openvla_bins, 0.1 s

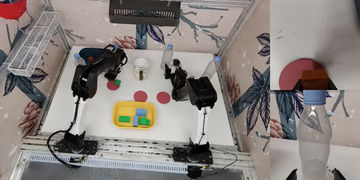R 229 -163 1085, -14 -81 57, 99 -12 8, 48. L -160 -80 1107, -24 38 90, 38 -81 44, 31. Camera 946, 1 -53 -85

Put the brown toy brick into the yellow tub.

128 128 128 128 128 128 138 131 133 118 129 132 134 0
